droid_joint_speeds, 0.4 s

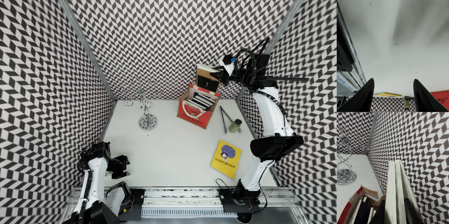R joints 0 113 133 -37 -51 -40, 508 -170 444, 59 78 -20, 77 -47 43, 22. L joints 26 57 35 -71 20 -75, 125 300 78, 9 -35 -93, 98 21 1, 54. Camera -42 64 796, 63 1 -78, 0 -100 -1

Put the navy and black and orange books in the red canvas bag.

[0.12, 0.05, -0.11, -0.11, 0.23, -0.01, 1.00, 0.00, 0.00, 0.00, 0.00, 0.00, 0.00, 0.42]
